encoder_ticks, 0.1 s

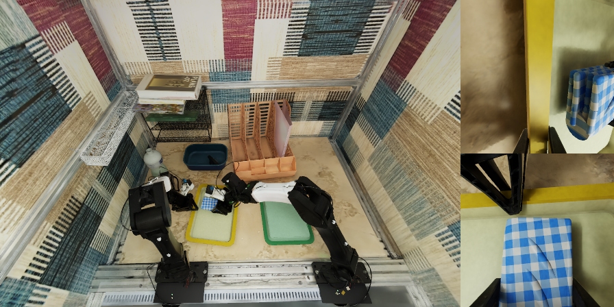R joints 55 129 88 -8 -21 -17, 273 190 28, 4 71 -70, 99 -14 -9, 59. L joints 16 97 51 -50 30 23, 258 291 24, 4 -51 -86, -9 -86 50, 15. Camera -160 91 882, 66 3 -75, 1 -100 -3
2674,3514,3049,1959,1804,1850,59,2226,3149,2632,1478,2392,2306,15

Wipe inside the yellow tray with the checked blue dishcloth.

2656,3557,3106,1857,1768,1808,19,2226,3149,2632,1478,2392,2306,0
